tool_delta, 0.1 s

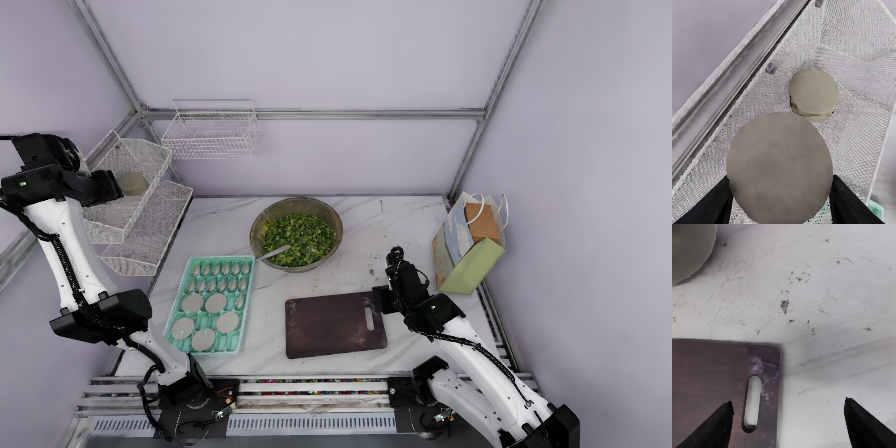R 154 736 359, -12 78 61, 98 0 19, 79. L -579 484 498, -37 68 63, 87 3 49, 63. Camera 876, 0 77 64, 100 0 0

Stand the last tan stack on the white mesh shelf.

R500500500500500500501 L515503503494506502497
